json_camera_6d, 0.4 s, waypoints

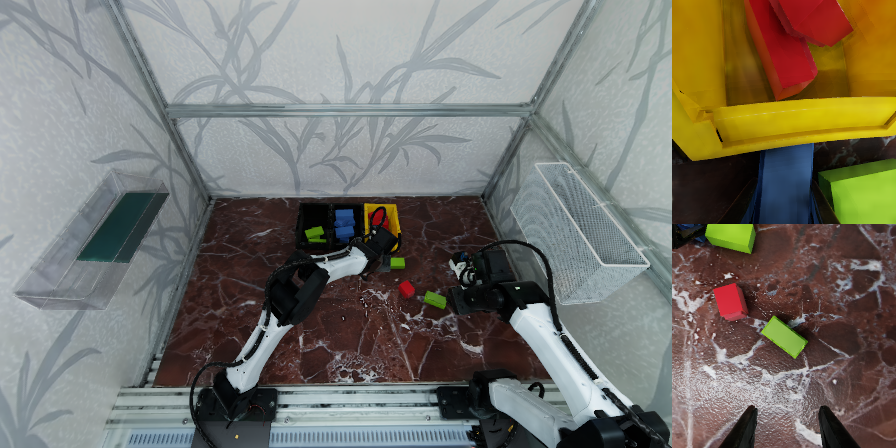R 330 201 800, -9 26 96, 98 -17 14, 41. L 141 129 1015, 24 15 96, 97 1 -24, 33. Camera 884, 0 -64 -77
{"right": {"position": [0.330, 0.201, 0.800], "rotation": [-0.201, -0.951, 0.237, 0.975, -0.172, 0.138], "gripper": 0.041}, "left": {"position": [0.141, 0.129, 1.015], "rotation": [0.046, -0.988, 0.146, 0.970, 0.009, -0.245], "gripper": 0.033}}

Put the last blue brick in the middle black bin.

{"right": {"position": [0.330, 0.201, 0.801], "rotation": [-0.201, -0.951, 0.236, 0.975, -0.172, 0.138], "gripper": 0.040}, "left": {"position": [0.137, 0.136, 0.999], "rotation": [0.062, -0.983, 0.172, 0.971, 0.019, -0.239], "gripper": 0.000}}
